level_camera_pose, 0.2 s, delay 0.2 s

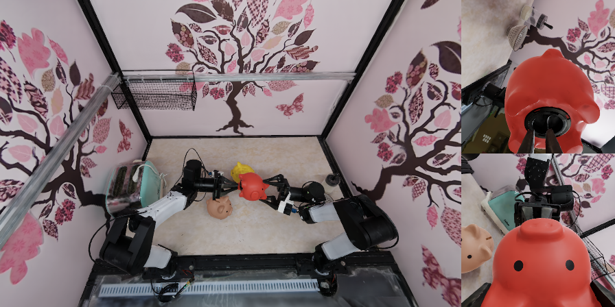R 133 668 370, -99 -10 8, 12 -90 42, 83. L 17 667 388, 98 17 4, 13 -86 49, 9. Camera 883, 0 76 65, 100 0 0
R533667342401490508512410542083 L504667347598517504513414549009

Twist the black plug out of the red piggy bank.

R533667343401490508512410542042 L506666348598517507511415551008
